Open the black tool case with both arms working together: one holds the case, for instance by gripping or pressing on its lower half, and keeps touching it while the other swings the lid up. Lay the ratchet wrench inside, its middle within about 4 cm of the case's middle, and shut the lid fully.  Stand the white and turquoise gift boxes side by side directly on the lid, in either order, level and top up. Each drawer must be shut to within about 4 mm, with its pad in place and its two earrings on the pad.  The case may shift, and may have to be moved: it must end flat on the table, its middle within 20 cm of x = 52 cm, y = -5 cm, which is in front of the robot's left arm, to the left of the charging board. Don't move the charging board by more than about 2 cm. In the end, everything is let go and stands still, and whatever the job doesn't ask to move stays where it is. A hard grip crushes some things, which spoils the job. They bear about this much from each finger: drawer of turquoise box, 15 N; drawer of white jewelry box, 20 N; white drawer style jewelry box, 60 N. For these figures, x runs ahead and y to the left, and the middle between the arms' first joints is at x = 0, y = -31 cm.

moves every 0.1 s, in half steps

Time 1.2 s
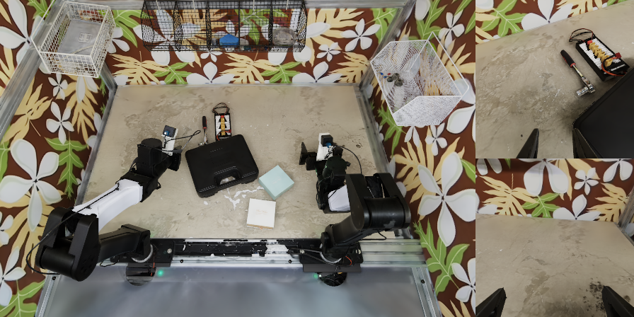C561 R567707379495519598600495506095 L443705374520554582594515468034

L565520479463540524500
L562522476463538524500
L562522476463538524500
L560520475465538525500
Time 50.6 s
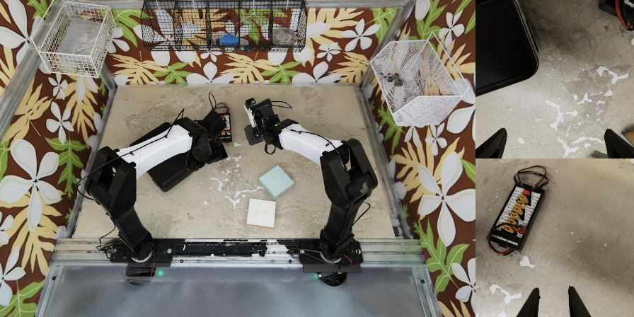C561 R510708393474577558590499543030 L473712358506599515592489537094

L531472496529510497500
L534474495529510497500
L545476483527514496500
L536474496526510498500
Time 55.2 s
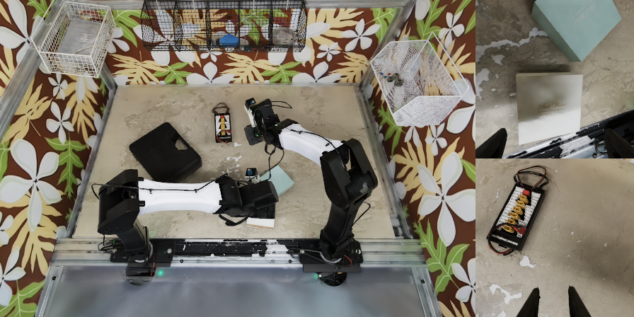C561 R510708393474577558590499543030 L514712318533591524594469487094

L496494521511498501500
L497494519511498501500
L498494517511498501500
L495494518510498503500
L495496518508498502500
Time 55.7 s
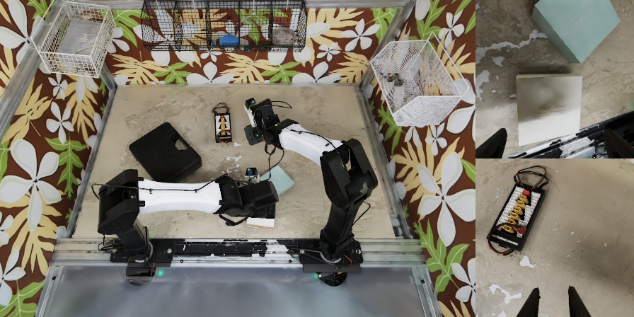C561 R510708393474577558590499543030 L514712318533591524594469487094

L496496516508498502500
L498516512508498502500
L501538512508500502500
L499550511508500502500
L492560512509498505500
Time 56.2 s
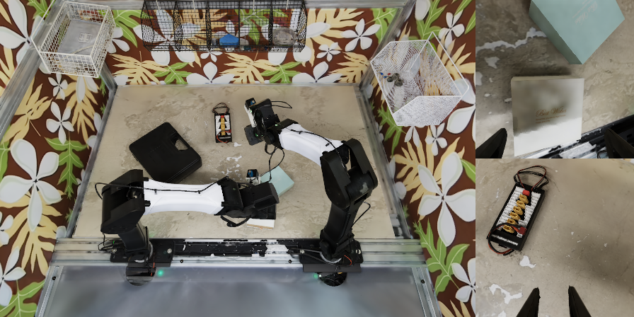C561 R510708393474577558590499543030 L515717318534591524594469487094

L492550512509498505500
L497540514508498502500
L500526513508498502500
L498518512508498502500
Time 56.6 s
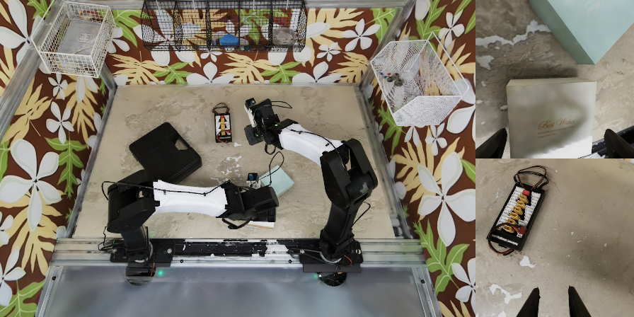C561 R510708393474577558590499543030 L516722319534591525594469487094

L499512511508498502500
L499510511509498505500
L500510509509498509500
L503508508509498514500
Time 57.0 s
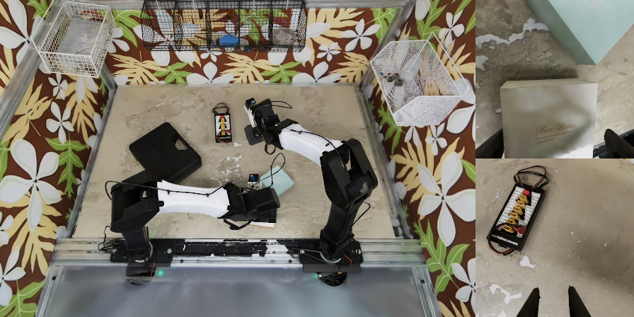C561 R510708393474577558590499543030 L517723318533591525594470487094

L503504511510498519500
L501504512510498523500
L494508511512498529500
L488512510511496531500
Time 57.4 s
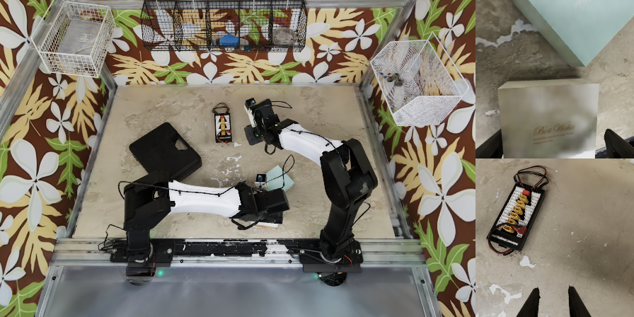C561 R510708393474577558590499543030 L521724319526593526596478485094

L484516510512496533500
L479518510511496535500
L477516510510498528500
L475516509509498525500
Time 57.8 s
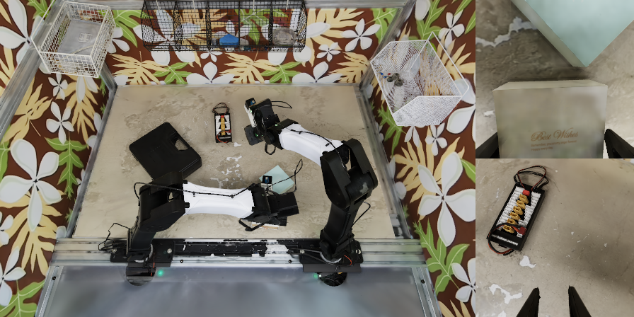C561 R510708393474577558590499543030 L521726318515595528598489485094

L475516509510498523500
L481514510511498522500
L481516510510498519500
L478514511509498518500
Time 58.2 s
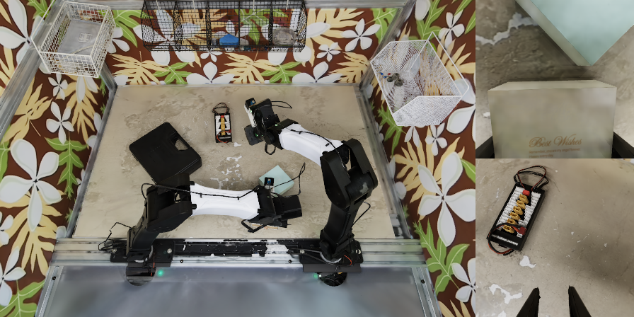C561 R510708393474577558590499543030 L521728318510595528599495485094

L480508512509498514500
L482504513510498512500
L482502513511498510500
L483502511509498509500
